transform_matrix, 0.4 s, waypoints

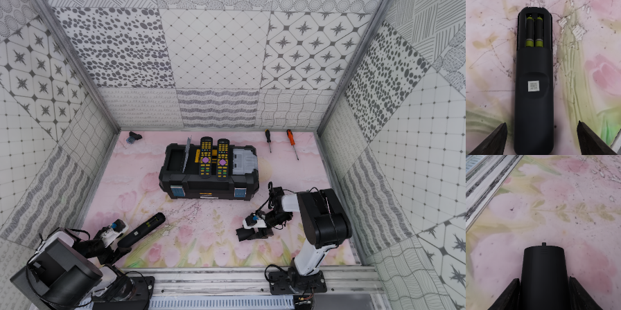R 184 -143 15, -20 77 -60, 97 25 0, 49. L 148 340 37, 35 -49 -80, -77 -64 5, 69. Camera -86 -51 896, 60 -4 -80, -3 -100 2
right matrix: -0.150 0.968 -0.203 0.184 0.581 0.253 0.774 -0.143 0.800 -0.002 -0.600 0.015; gripper: 0.049
left matrix: 0.533 -0.769 0.353 0.148 -0.598 -0.637 -0.486 0.340 0.599 0.047 -0.800 0.037; gripper: 0.069

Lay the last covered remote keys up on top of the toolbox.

right matrix: -0.151 0.967 -0.203 0.184 0.581 0.253 0.773 -0.143 0.800 -0.002 -0.601 0.015; gripper: 0.030
left matrix: 0.521 -0.769 0.370 0.153 -0.620 -0.639 -0.456 0.347 0.587 0.008 -0.810 0.014; gripper: 0.070
